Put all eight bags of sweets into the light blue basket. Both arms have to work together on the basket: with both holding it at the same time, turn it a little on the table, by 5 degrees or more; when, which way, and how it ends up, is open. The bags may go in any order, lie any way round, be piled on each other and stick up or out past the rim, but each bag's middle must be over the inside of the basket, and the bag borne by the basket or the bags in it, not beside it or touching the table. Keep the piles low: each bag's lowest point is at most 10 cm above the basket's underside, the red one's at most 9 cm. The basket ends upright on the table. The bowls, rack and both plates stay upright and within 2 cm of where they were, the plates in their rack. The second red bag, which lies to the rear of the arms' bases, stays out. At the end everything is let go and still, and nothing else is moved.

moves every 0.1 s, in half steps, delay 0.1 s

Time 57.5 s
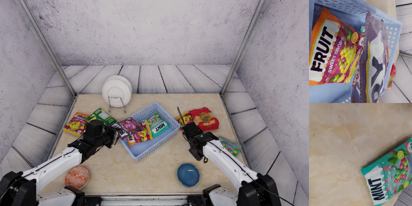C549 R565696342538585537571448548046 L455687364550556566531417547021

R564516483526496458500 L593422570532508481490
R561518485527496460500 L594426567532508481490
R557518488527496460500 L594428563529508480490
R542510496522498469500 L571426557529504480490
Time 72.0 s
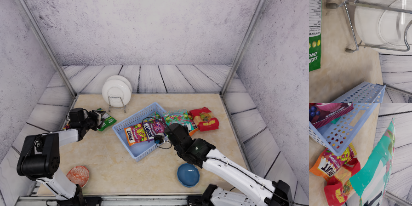C549 R524666355497559581491420559009 L418694395541544580519410540045

R388484520497462507492 L448526473496500501500
R386488520497462508492 L449532471496500501500
R388490520495462509492 L451536471496500501500
R386494520495462509492 L453540466496500501500
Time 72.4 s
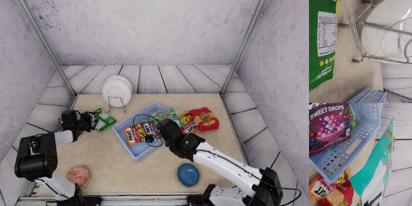C549 R511666358485562577482422560009 L408697393538545581518411541045

R383494519497460508492 L455540466498500500500
R383500517497460508492 L457538466500500500500
R387504516497460508492 L461536467500500500500
R410500509499468508492 L476526475
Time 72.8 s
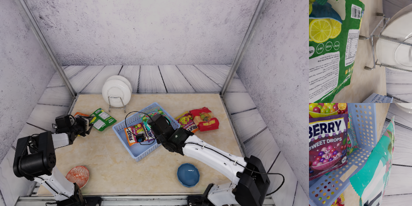C549 R498669361474565572474424559009 L400702389535546581516411544045

R418500508499472510492 L485520478500502500500
R424500505499474510492 L489518479
R424500507499474510492 L489522477
R430500504499476510492 L489524477
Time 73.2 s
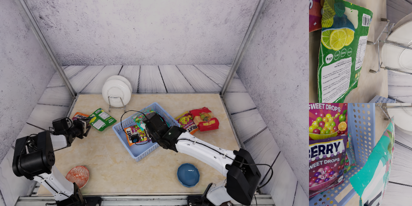C549 R490672363468566568470424558009 L397704387534546582516411543045

R439502501499478508492 L495522479500502498500
R445500500501482508492 L499516482
R450498501501484508492 L500514484
R452498501501484508492 L498514486
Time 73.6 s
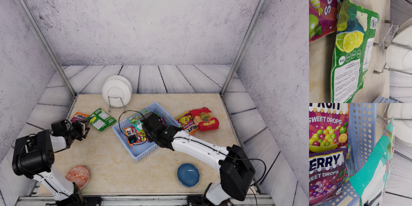C549 R487674364464566566467425557009 L396706386534546582516411543045

R454498501501486510492 L498514484
R454500501501486510492 L499516482498502498500
R455498498501488508492 L502516484
R461498497501488508492 L502514486
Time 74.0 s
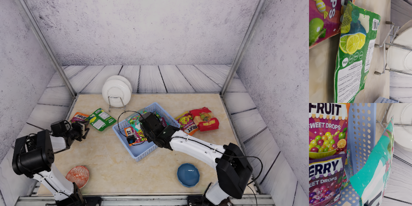C549 R484675365462565565466424556009 L395707385534546582516411543045

R465496495499488506492 L502512486
R469492496501490508492 L502510486
R469492496501490506492 L502510486
R471492496501490506492 L502508488
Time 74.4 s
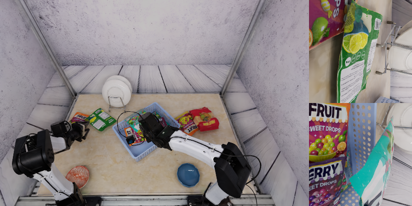C549 R483676364461565565466424556009 L395708384534546582516411544045

R473494496499492506492 L503504493
R481494497501494506492
R490494499
R496498501
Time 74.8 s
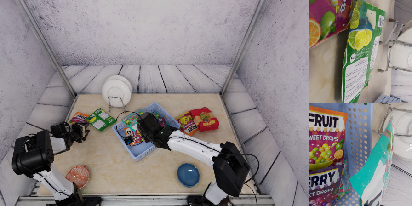C549 R480675364457564564466424555009 L395709384535546582516411544045

hold
hold
hold
R502502500
R504502499
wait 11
R498518500495500497493 L505516509
R494532503491500493493 L510532517
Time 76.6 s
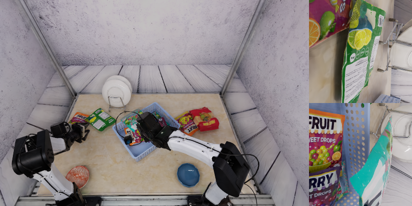C549 R480675364457564564466423554009 L395709384535546582516411543045

R489546506489500492493 L513542522
R487556506487500492493 L514538526
R483550507487500494493 L510522529
R480542505490500497493 L506508529507496503500
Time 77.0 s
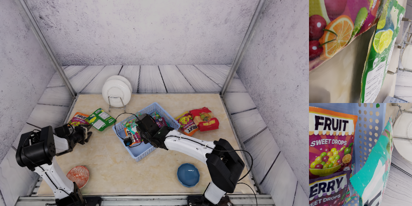C549 R479682364460569561462427557009 L397717385536548580515413546045

R477538505492502499493 L500502530507496503500
R474538504492502501493 L500504528505496503500
R472538504497502505493 L502508528
R470536504499502506493 L504512528
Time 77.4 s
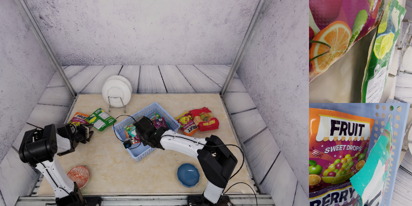C549 R477691365463573557459432561009 L398718388535546582516411543045

R471536506499502508493 L509514533
R474546504 L514518538
R480552501 L516518542
R483548496 L516518540494496499500
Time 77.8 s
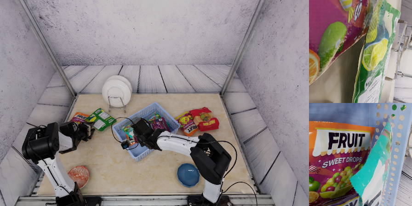C549 R474696366461572558461431560009 L400717393536544582517410540045

R485540496 L513518535494494499500
R486528500 L508518527492494499500
R488524500 L507518523492494499500
R488524500 L507520521492494499500
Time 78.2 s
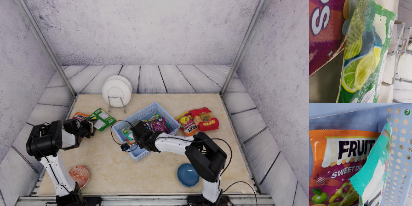C549 R473699365461572557461431561009 L401717397536543583517410540045

R488526500 L507520521492496499500
R488528498 L509520521492496499500
R489530495 L509520521492496499500
R491528495 L508520515490496497500
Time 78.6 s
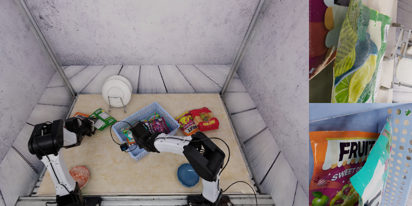C549 R472700366461571559462430560009 L402717400535543583517410539045

R493528493 L505520509490496497500
R495526493 L505520505490496499500
R495526491 L505520503492496499500
R495526491 L505520503492496499500
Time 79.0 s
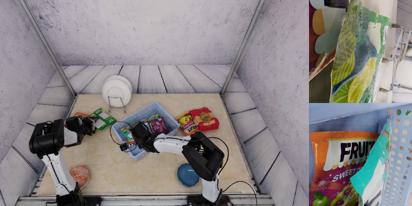C549 R471700366461571559462429560009 L402717401535543583516410540045

R495524491 L504520501492498499500
R497524492 L502520498492498499500
R501522492495498497493 L501520494492498499500
R503520490495498497493 L501520492492498499500
